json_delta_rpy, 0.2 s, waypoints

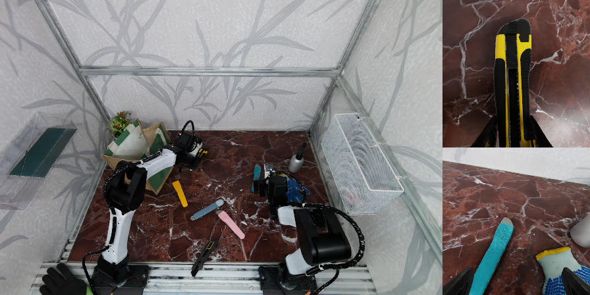R 383 -270 81, 87 0 -48, 7 -99 13, 95. L 493 77 44, 43 -22 -88, -44 -90 1, 33. Camera -120 -62 929, 63 0 -78, 1 -100 0

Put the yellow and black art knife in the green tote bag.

{"right": {"position": {"x": 0.1, "y": 0.0, "z": 0.2}}, "left": {"position": {"x": 0.7, "y": 6.1, "z": 84.0}, "rotation": {"roll": -1.8, "pitch": -4.2, "yaw": -0.5}, "grip": 0.23}}
